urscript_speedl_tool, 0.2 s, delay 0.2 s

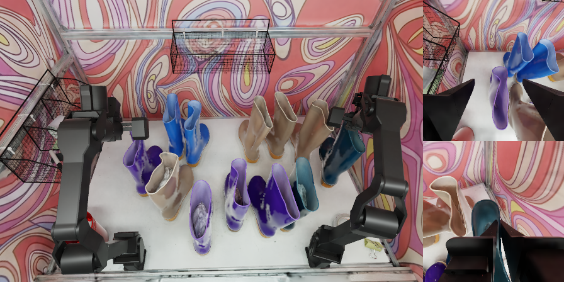R 476 572 542, 35 77 53, 90 -11 -43, 2. L -274 526 492, -2 71 71, 100 0 4, 86. Camera 874, -1 77 64, 100 1 0

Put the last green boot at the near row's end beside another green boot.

speedl(in_tool([-0.187, -0.036, -0.165, 0.25, 0.04, -0.31]), a=5) # right
rq_move(255) # right
speedl(in_tool([0.000, 0.000, 0.000, 0.00, 0.00, 0.00]), a=5) # left
rq_move(1) # left
